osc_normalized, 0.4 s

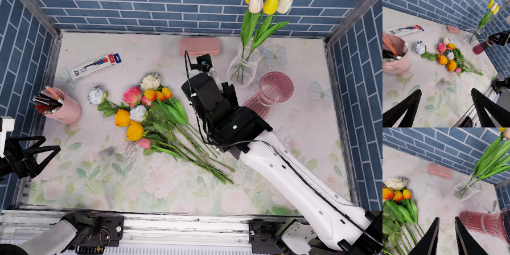R 401 -71 220, 74 -6 -67, 18 -94 29, 28. L 236 380 196, 59 -59 -54, -35 -80 49, 92. Camera 146 -9 747, 26 0 -96, 3 -100 1

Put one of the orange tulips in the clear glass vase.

[-0.159, 0.103, -0.065, 0.010, 0.386, 0.235, 0.39, 0.000, 0.000, 0.000, 0.000, 0.000, 0.000, -1.00]
